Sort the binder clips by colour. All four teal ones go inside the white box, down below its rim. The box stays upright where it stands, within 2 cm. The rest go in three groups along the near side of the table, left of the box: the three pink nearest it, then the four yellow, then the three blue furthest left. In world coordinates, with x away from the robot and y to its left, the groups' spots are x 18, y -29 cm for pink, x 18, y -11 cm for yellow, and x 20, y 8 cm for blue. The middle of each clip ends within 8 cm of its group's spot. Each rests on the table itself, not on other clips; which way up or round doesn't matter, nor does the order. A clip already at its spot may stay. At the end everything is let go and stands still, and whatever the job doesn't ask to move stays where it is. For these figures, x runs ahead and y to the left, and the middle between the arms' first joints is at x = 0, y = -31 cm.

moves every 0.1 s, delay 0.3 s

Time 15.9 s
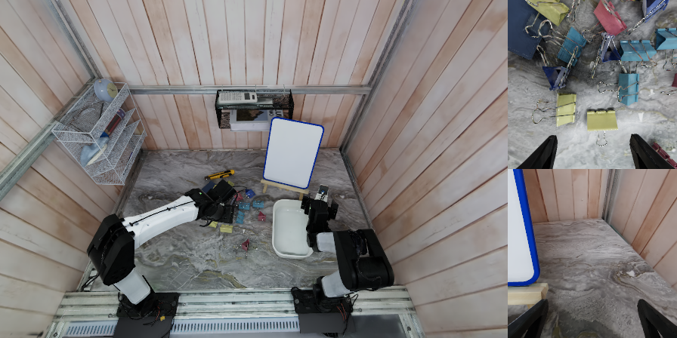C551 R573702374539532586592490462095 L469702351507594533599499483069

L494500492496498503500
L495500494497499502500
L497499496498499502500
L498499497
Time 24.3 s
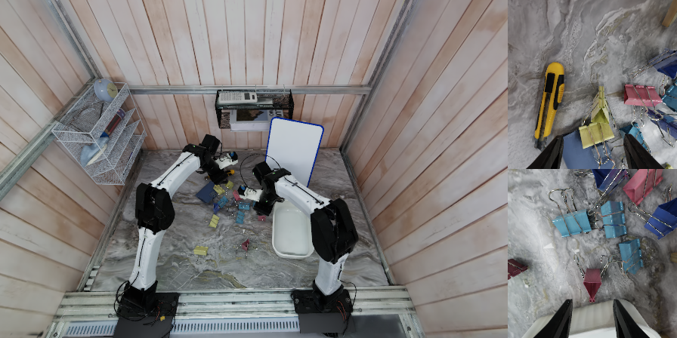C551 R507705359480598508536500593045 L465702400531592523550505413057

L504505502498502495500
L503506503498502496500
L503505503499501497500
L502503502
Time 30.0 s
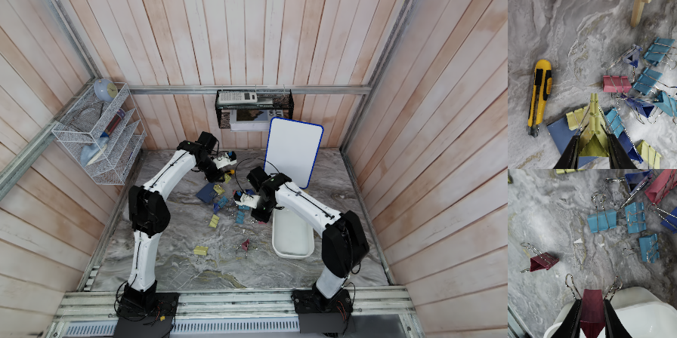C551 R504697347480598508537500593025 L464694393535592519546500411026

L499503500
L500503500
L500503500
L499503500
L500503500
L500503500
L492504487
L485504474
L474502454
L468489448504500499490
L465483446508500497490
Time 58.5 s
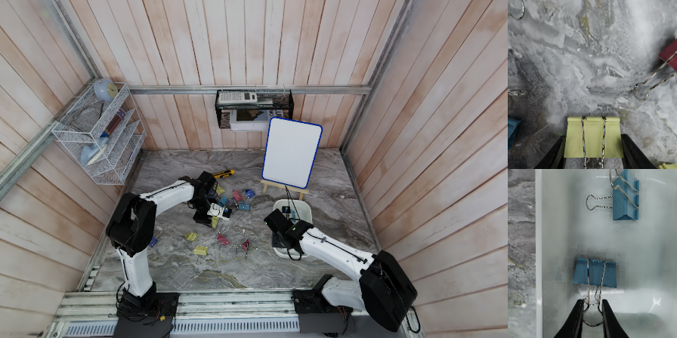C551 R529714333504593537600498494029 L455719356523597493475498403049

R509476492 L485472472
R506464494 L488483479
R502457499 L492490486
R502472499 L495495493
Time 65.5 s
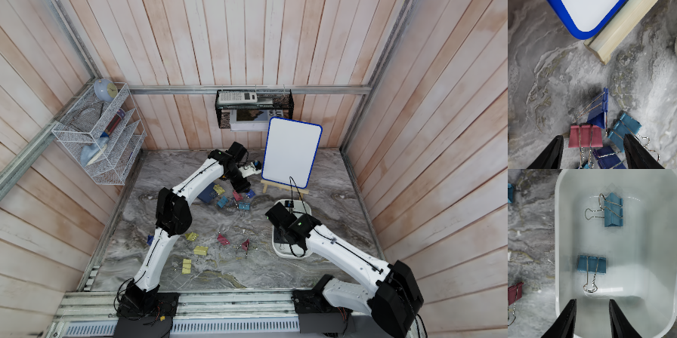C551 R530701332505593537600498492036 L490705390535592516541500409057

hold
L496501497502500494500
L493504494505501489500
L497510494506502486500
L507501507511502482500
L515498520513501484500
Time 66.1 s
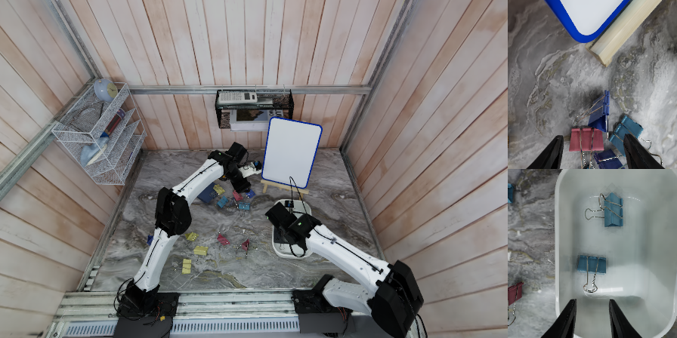C551 R530701332505593537600498492036 L490708388536592515541499409057

L517503519510500488500
L514502514507500492500
L510508508504500495500
L505514502
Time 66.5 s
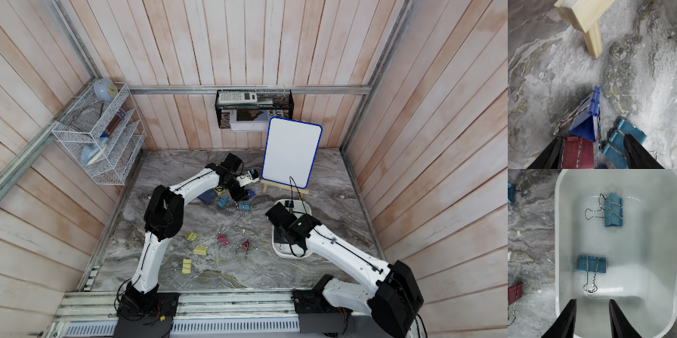C551 R530701332505593537600498492036 L490715387546587517539498408057

L502518499
L500517497497500500460
L499516495497500500460
L499513495497500500462
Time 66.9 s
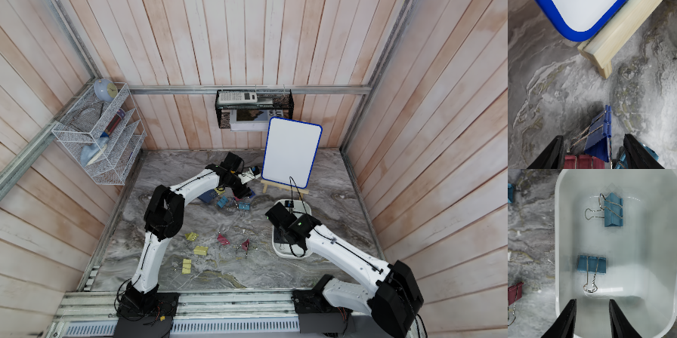C551 R530701332505593537600498492036 L493713391551583524540502408057

L498513495497500501475
L497513494497501501475
L498513494497501501475
L491501490497501501490
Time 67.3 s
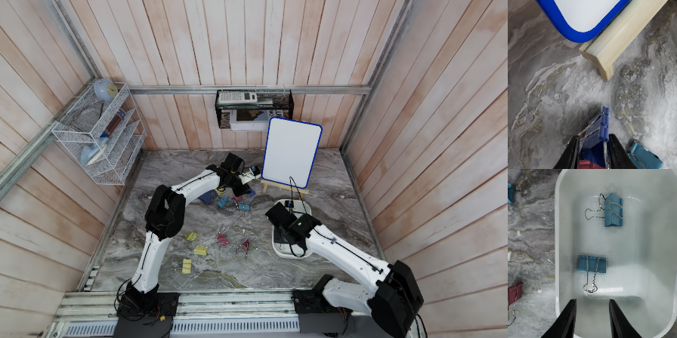C551 R530701332505593537600498492036 L494714391551582524540502408026

L484489486496500502490
L474470481496500502490
L468452477496501503490
L469443484
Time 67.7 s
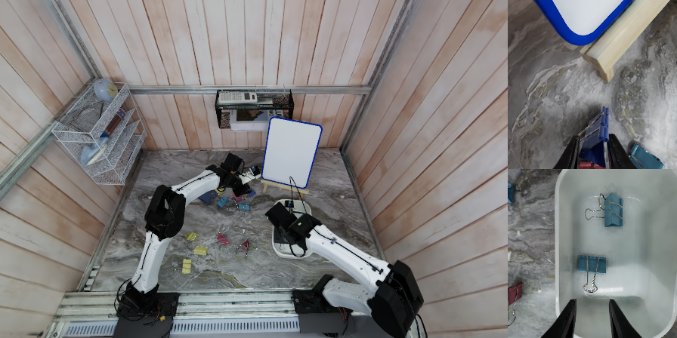C551 R530701332505593537600498492036 L494714391552582524540502408026

L475437494
L485451499503501498490
L492464500503501498490
L495473498503501499490
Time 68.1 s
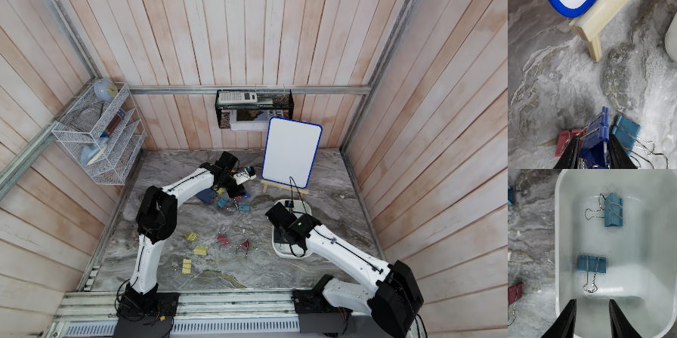C551 R530701332505593537600498492036 L487708385549585519540497408026

L496474500504501499490
L497473501505501498490
L497473502505501498490
L498474503505501498490
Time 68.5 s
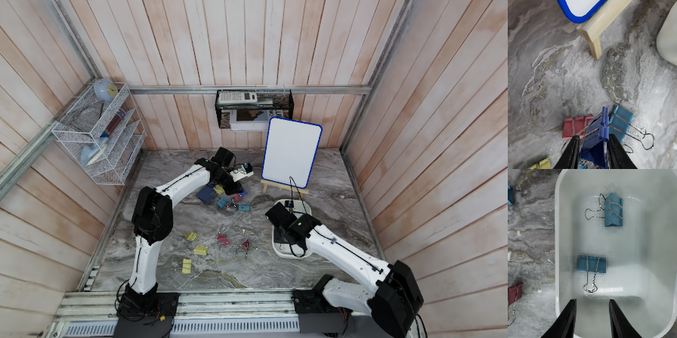C551 R530701332505593537600498492036 L485704385549585518540496409026

L498479504504501498490
L499489504503500499490
L499499501
L500504499
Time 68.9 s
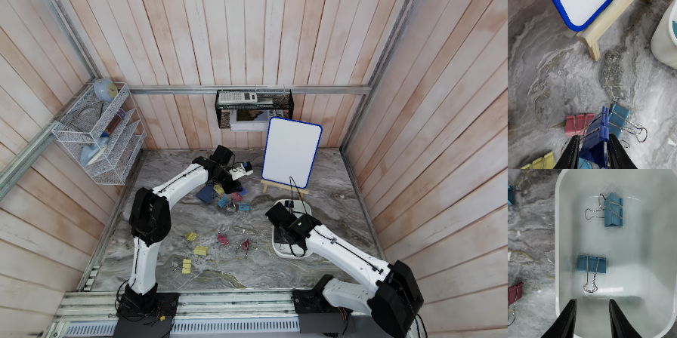C551 R530701332505593537600498492036 L484699385550584520539499408026

L500505499
L500505499
L500504499
L500504499
L500504499
L500504499
L500504499
L500503500
hold
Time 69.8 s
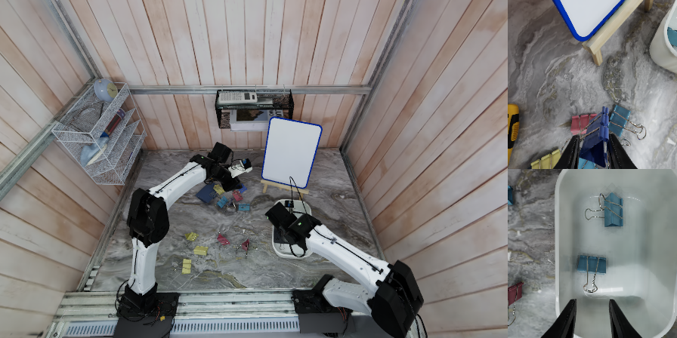C551 R530701332505593537600498492036 L484696386551583522539500408026

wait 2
R490501508 L487496494500499500490
R480501517 L473492487500497500490
R464501531500502500500 L451486478500494500490
R452500541502503501500 L438475477503491498490
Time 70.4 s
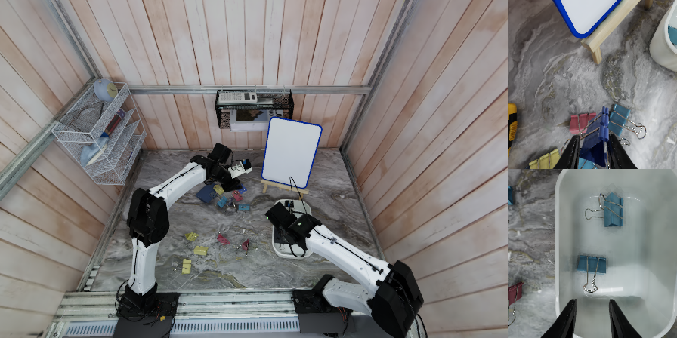C551 R530702332505593537600498492036 L484697385550584521539500408026

R446499547504504502500 L432474478505489497490
R446500548504505502500 L433480477505488497490
R448500547504505502500 L435489476504488498490
R448500546504505501500 L436495474503487499490
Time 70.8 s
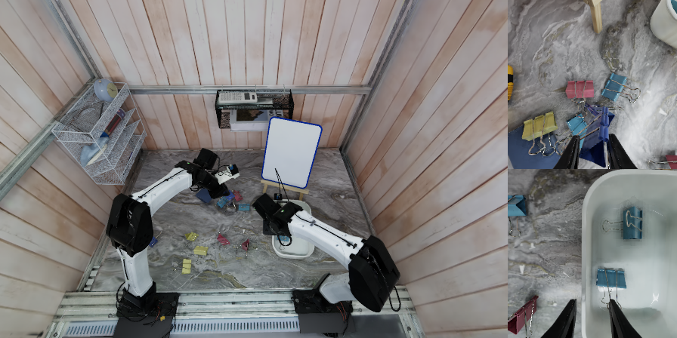C551 R519703342507594534600496492036 L468696377547586522547497412026

R451501543503505500500 L436496473502487499490
R453502540502504499500 L435495473502486499490
R465503531501504498500 L435494472502486499490
R475504522500503497500 L435497469501487499490
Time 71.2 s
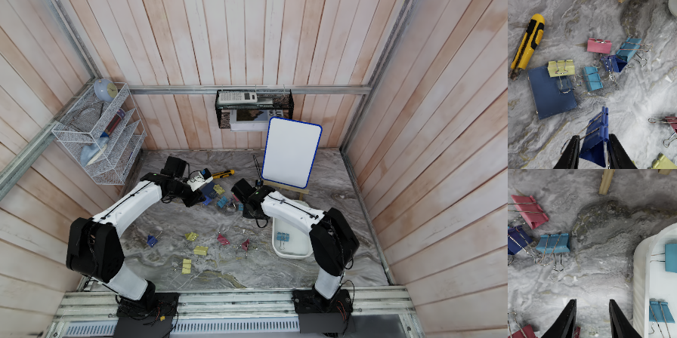C551 R501704359506593537599498488036 L444693367543585532561499421026

R490505508499502496500 L436499465500488499490
R498504500499502496500 L436501463499489498490
R503504495499501496500 L438502462498490498490
R503504495499501497500 L440502462498492498490
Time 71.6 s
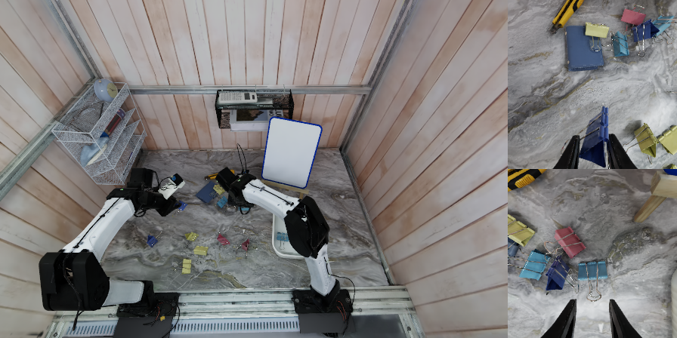C551 R489704371505592539599501486036 L423691360536583542574502433026

R501503496 L442504462498494497490
R501503497 L444507462498496497490
R501503497 L455526469498499496490
R501503499 L466544479498502496490
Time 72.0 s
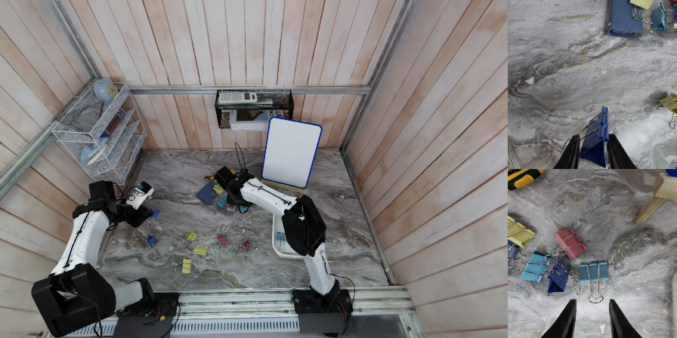C551 R488704371507592538599499485036 L395691349525583550587503451026

R501503500 L486555489499505496490
R500502500 L497556497501505497490
L502540503504505499490
L501527505505503500490
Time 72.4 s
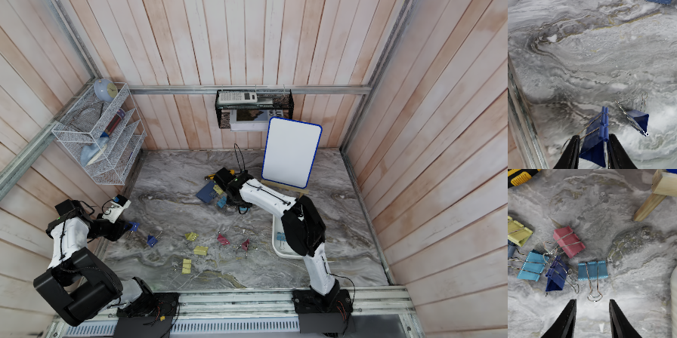C551 R488704371508592538599498485036 L378697340521584549591501459026

L500512506505502501525
L502504504504502500525
L503502502502501498522
L504501500501501497500
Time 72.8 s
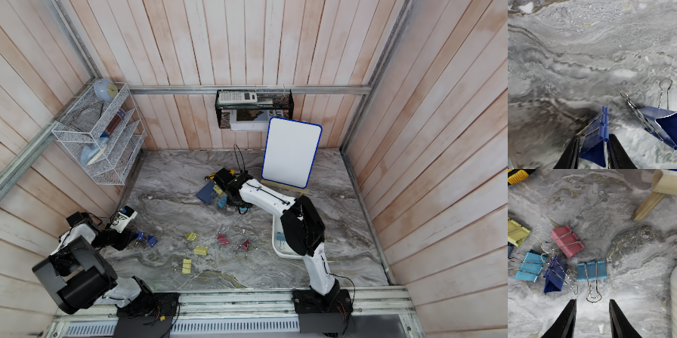C551 R488705370509592538599497484036 L378714338524585547590499456027

L507485498501501497500
L509469496500501497500
L507457497500501497500
L504451501500501496500
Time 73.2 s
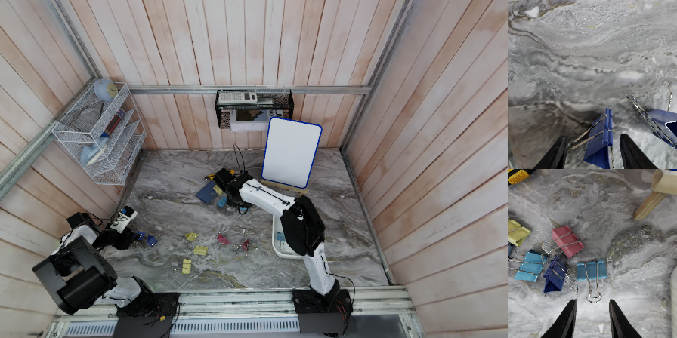C551 R488705370509592538599497484036 L377714339522584549590502456049

L505469499499501495500
L510486495497501493500
L512497493497501493500
L509497495498501494500
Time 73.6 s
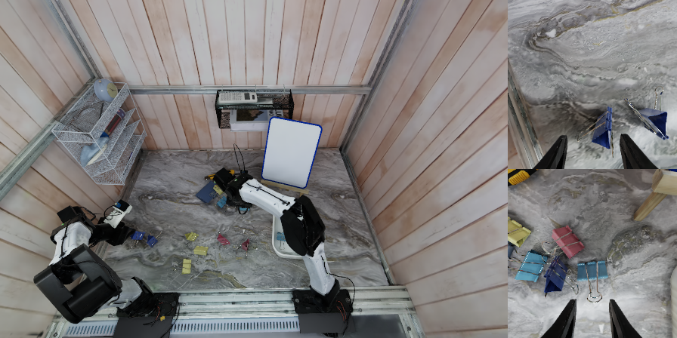C551 R488705371509592538599497484036 L376702340520583552589506456049

L507496497499501496500
L506496498500501496500
L504496499500501497500
L502496500
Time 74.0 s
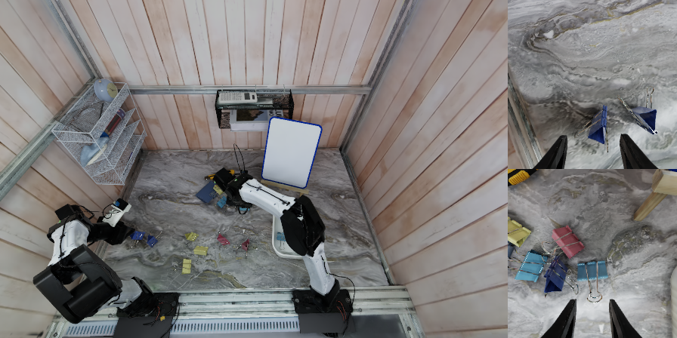C551 R488705371509592538599497484036 L377701339522584550590502456049

L500497501
hold
hold
hold
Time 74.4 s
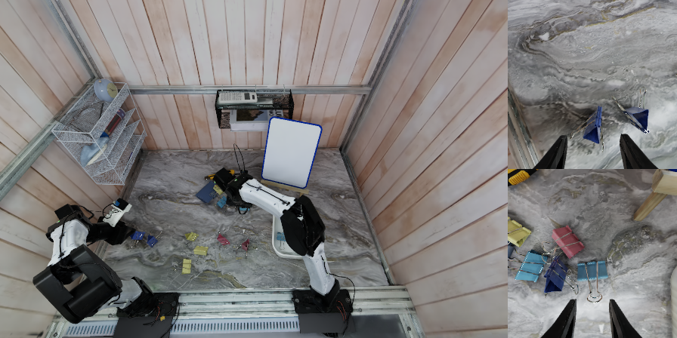C551 R488705371509592538599497484036 L378700339525583550589500455049

hold
hold
hold
hold
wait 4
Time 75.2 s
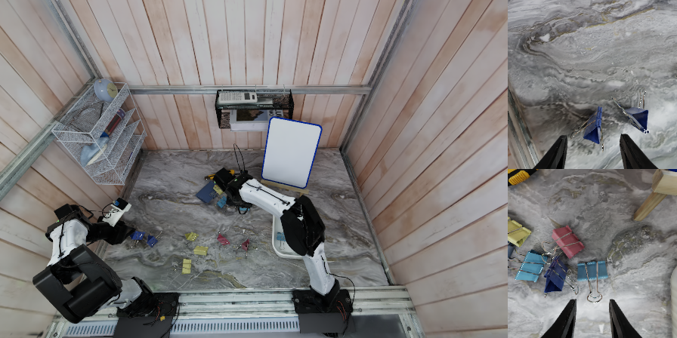C551 R488705371509592538599497484036 L378700339525583550589500455049

R499509498500495500507
R498518496500490500507
R499527495500488500500
R499528495500488501500
R495518498501491503500
R494511501502494504500
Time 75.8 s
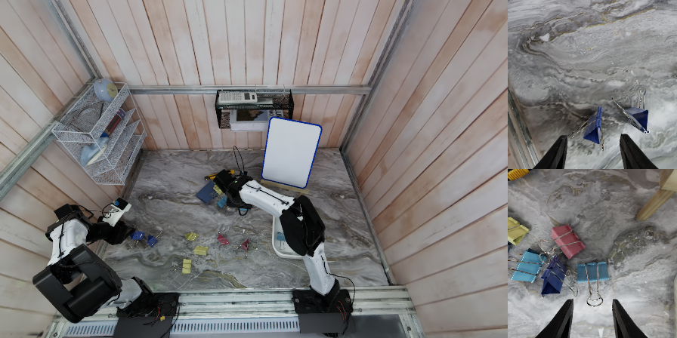C551 R489709370509592538599496488043 L378700339526583550589500455049

R495506501502496504500
R497506499501497503500
R499504498500497503500
R499502497500497503500
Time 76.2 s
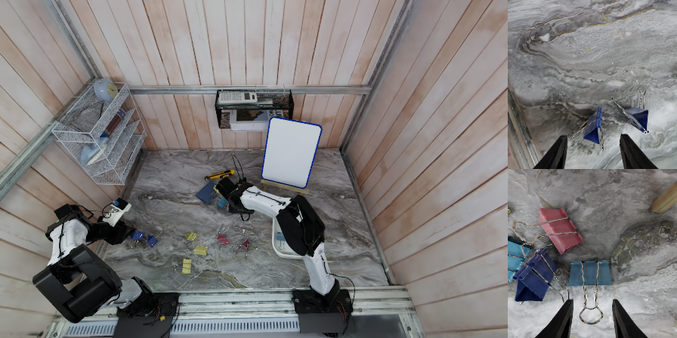C551 R489716369507592538600495494043 L378700339526583550589500455049

R499501497499498502460
R500499497499498502460
R500498498499498502478
R500498498499498502484
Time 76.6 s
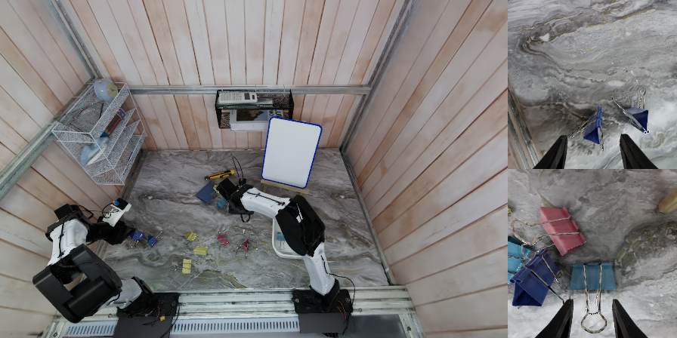C551 R488718369506592539600496495032 L378700339526583550589500455049

R500497498500499502484
R501497498500499502484
R502485497
R504472497
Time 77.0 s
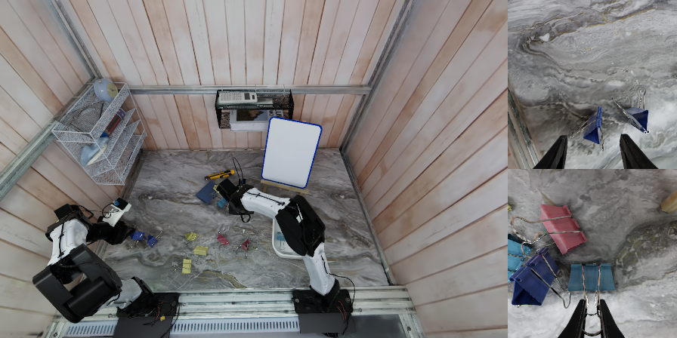C551 R488718369505592539600496497017 L378700339526583550589500455049

R505457498
R505446499
R509446498
R517454493
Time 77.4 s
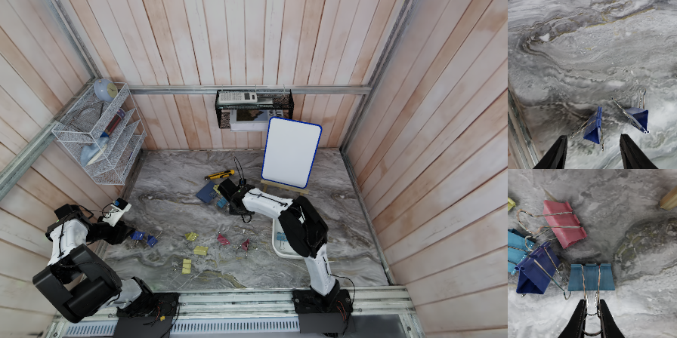C551 R489715367503593537600497498017 L378700339526583550589500455049

R525469488
R527479487499501497490
R521489491499501497490
R514497494498501497490
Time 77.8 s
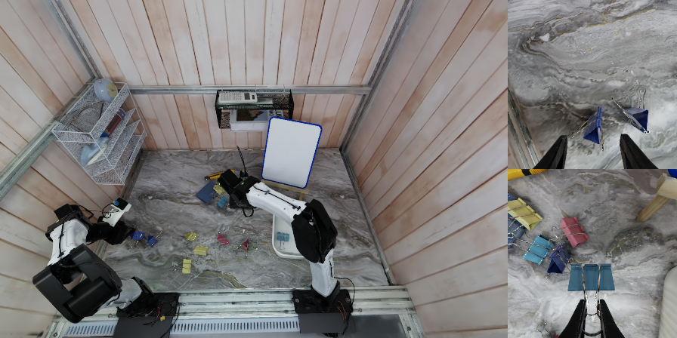C551 R490700366501592540600500498017 L378700339526583550589500455050

R507501498499501497490
R506502499
R505502500
R505502500
